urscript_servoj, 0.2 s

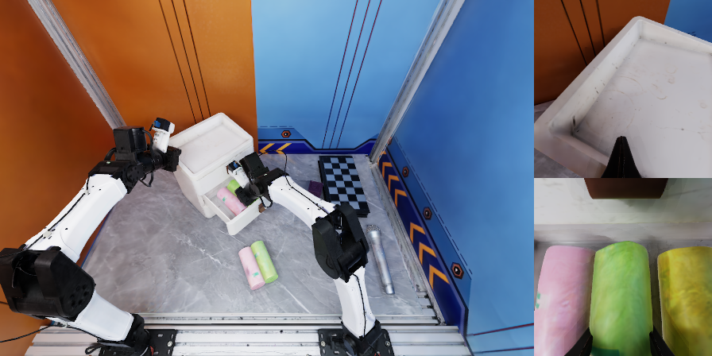R joints 36 122 103 -36 -7 -8, 437 26 122, 40 43 -81, 72 -70 -1, 39. L joints -4 96 88 -24 13 9, 493 232 281, 82 -28 -49, -33 -94 -1, 0. Camera -58 -63 795, 65 0 -76, 0 -100 -1
servoj([0.6198, 2.1306, 1.8045, -0.6220, -0.1238, -0.1427]) # right
rq_move(149) # right
servoj([-0.0624, 1.6680, 1.5380, -0.4161, 0.2347, 0.1648]) # left
rq_move(255) # left

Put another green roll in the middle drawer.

servoj([0.6211, 2.1277, 1.8027, -0.6160, -0.1203, -0.1428]) # right
rq_move(255) # right
servoj([-0.0642, 1.6792, 1.5276, -0.4468, 0.2226, 0.1636]) # left
rq_move(254) # left
